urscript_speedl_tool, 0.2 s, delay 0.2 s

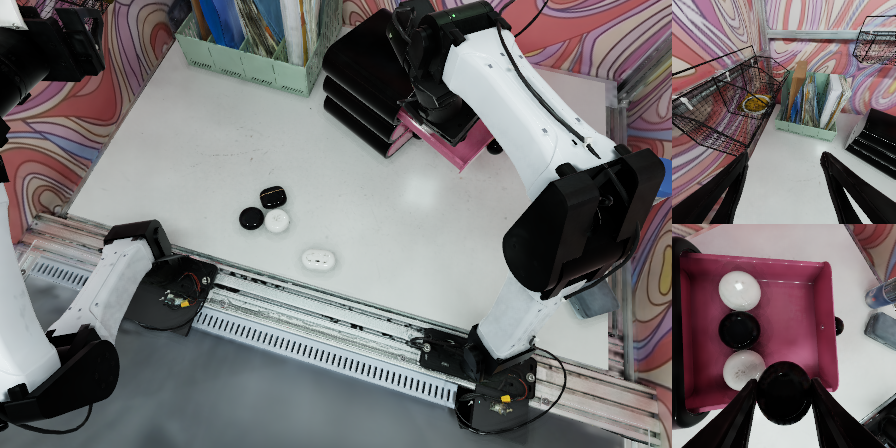R 196 512 402, 39 88 26, 66 -8 -74, 50. L -330 309 402, 4 27 96, 100 0 -4, 72. Camera 696, 0 92 39, 100 0 0

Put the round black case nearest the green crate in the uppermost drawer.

speedl(in_tool([-0.012, 0.003, 0.041, 0.00, -0.01, -0.01]), a=5) # right
rq_move(185) # right
speedl(in_tool([0.000, 0.000, 0.000, 0.00, 0.00, 0.00]), a=5) # left
rq_move(63) # left
